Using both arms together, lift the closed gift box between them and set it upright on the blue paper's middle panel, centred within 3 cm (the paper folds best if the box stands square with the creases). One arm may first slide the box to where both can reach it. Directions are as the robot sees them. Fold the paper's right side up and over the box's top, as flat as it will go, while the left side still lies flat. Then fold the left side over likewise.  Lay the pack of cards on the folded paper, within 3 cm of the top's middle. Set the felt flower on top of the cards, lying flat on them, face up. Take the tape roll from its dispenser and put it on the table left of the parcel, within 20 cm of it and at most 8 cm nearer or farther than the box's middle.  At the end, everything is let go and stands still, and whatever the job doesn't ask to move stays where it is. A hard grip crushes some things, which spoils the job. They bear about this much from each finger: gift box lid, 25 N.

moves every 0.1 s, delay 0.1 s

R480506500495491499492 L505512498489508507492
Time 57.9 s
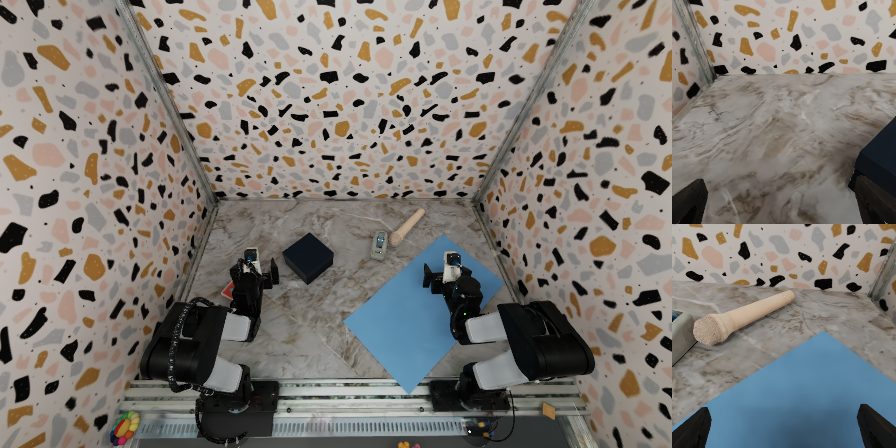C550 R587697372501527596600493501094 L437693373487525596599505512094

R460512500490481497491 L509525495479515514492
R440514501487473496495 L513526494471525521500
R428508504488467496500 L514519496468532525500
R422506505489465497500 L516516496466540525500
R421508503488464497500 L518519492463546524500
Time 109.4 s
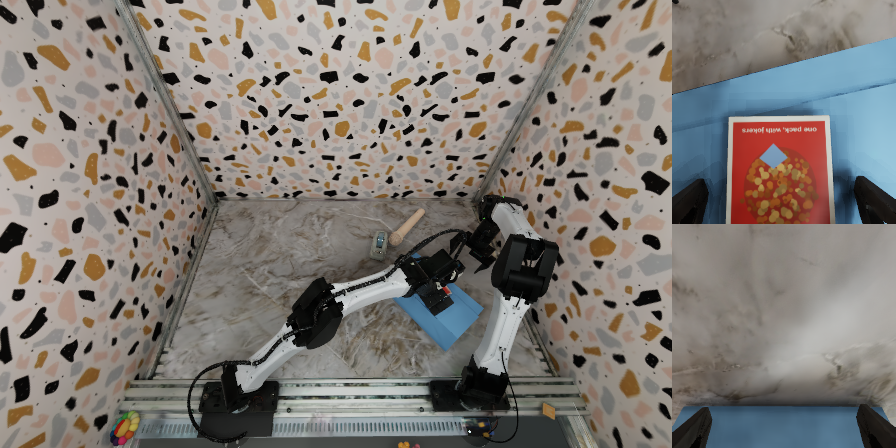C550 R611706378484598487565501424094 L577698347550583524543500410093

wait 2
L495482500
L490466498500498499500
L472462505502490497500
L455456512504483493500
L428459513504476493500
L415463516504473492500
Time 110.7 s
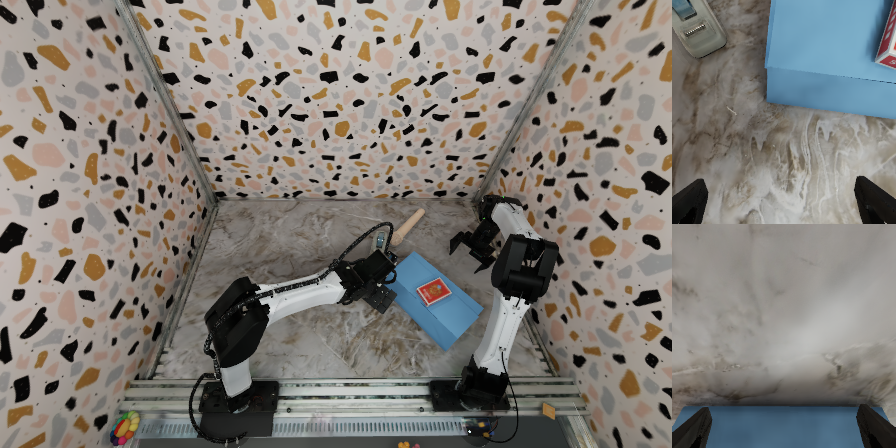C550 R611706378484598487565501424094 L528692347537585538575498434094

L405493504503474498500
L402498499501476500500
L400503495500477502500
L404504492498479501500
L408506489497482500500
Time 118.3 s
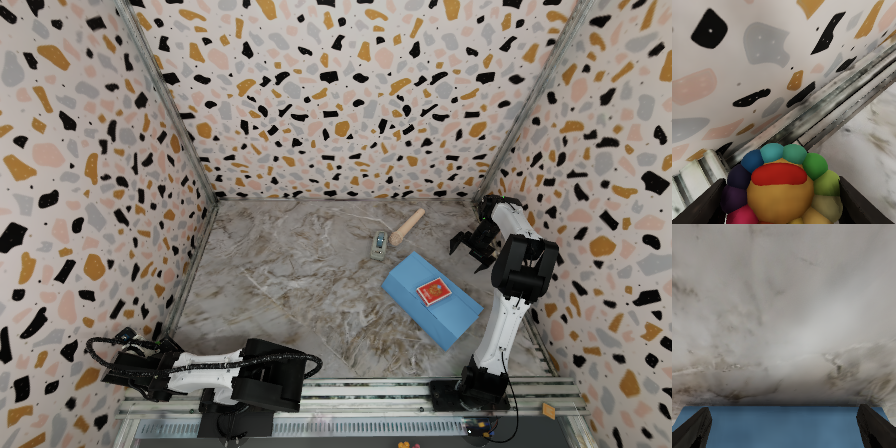C550 R611706378484598487565501424094 L380701307443568546563501578067

L532476573498519499490
L545477565498520500490
L556481558498522500490
L566480544499521501490
L569475534502519503490
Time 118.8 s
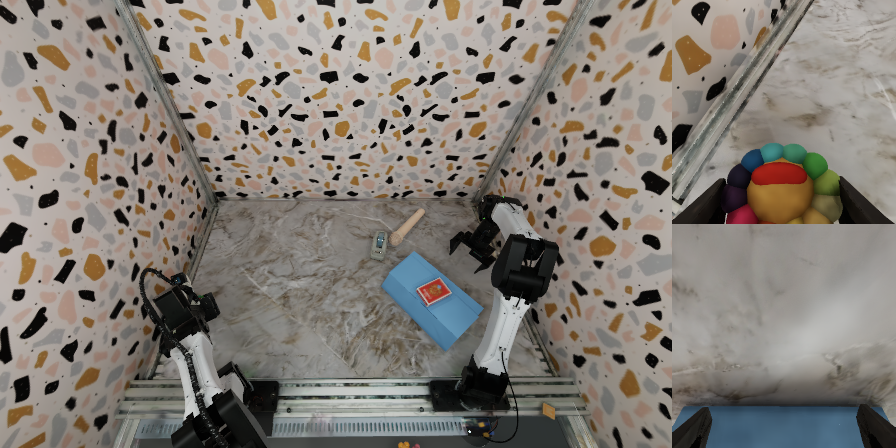C550 R611706378484598487565501424094 L403696338469572562589500545067

L574476522504517503490
L576477514505515502490
L580481509504515501490
L581483508503515501490
L586480510506516499490
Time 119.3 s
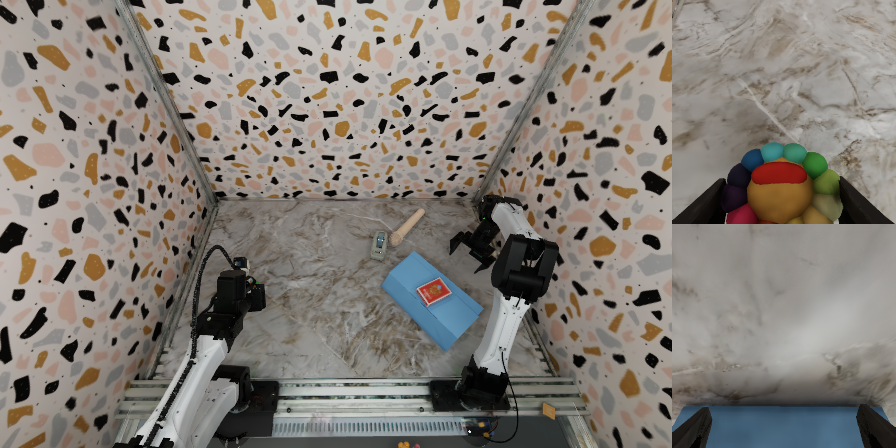C550 R611706378484598487565501424094 L441691347495570571600501506067

L590477513508517498490
L593476513509518497490
L596473513509520496490
L598472511509522494490
L601475508508524494490
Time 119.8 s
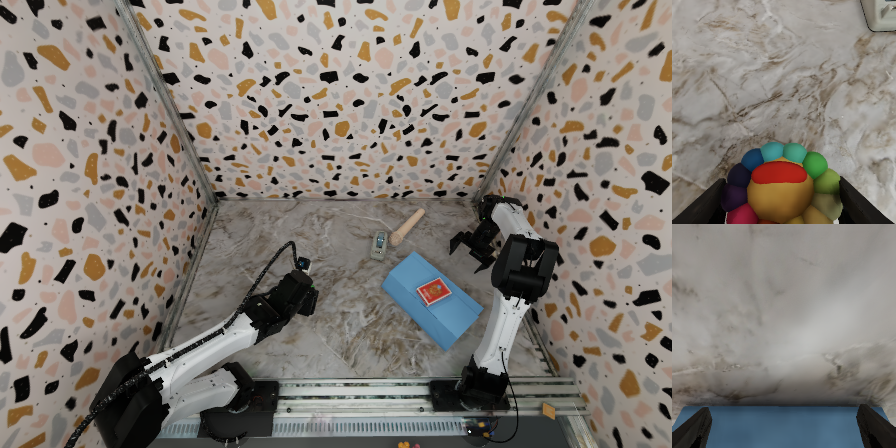C550 R611706378484598487565501424094 L481691346521571567595502469067

L602478505506525495490
L605479502505527495490
L605478501505528495490
L603479500505528495490
L601482498504529496490
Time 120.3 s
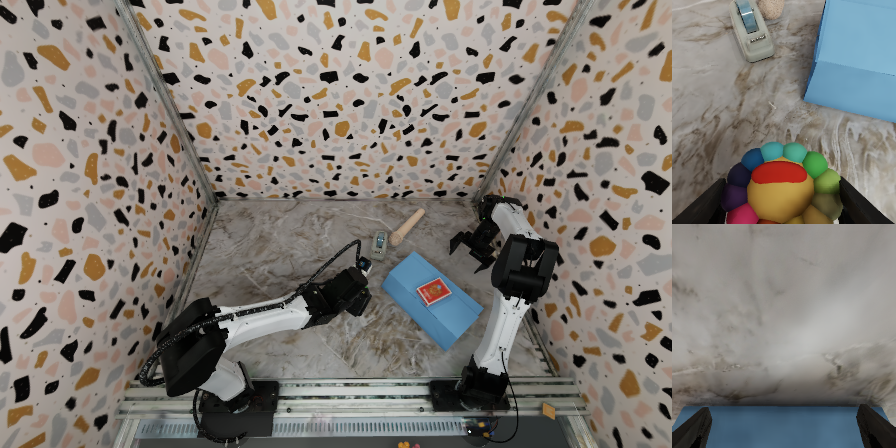C550 R611706378484598487565501424094 L522689346544570556579500438067

L599485496503529497490
L597487495502529498490
L594490493501529499490
L585491494502526498490
L576492496502523497490
